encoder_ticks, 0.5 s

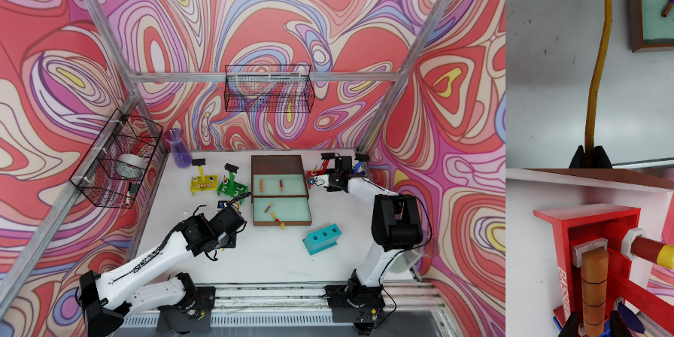R joints 2 105 68 -14 0 -92, 474 -296 81, 63 2 -77, 77 4 63, 24. L joints -54 60 56 -67 -17 -47, 165 159 166, 41 -7 -91, -5 -100 6, 6. Camera -122 58 885, 64 0 -77, -1 -100 -1
2065,3248,2821,1892,2043,1000,24,1435,2733,2687,1286,1856,1512,6

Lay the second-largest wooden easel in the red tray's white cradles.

2060,3192,2817,1851,2028,998,24,1435,2733,2687,1286,1856,1512,0
